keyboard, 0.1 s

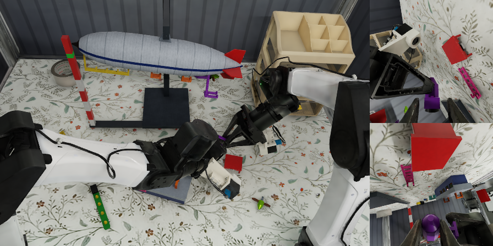R 142 595 426, -71 67 -19, 4 -24 -97, 21. L 112 581 390, 59 54 60, -52 82 -22, 35. Camera 696, 4 78 63, 100 -5 0

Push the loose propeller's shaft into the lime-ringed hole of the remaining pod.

R> d2 r1 s1 q1 x10 L> a5 r5 s3
